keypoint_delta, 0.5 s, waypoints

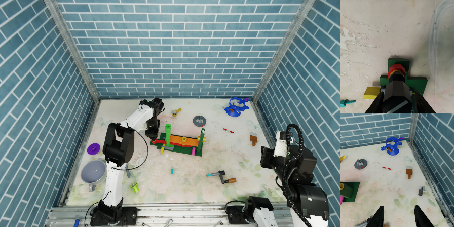R 401 611 319, 16 52 84, 98 -1 -19, 42. L -89 822 517, 0 100 0, 10 0 99, 44. Camera 903, 1 77 64, 100 -1 0

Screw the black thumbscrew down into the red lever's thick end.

R501500500495500500504501498 L500498498496500486504500513
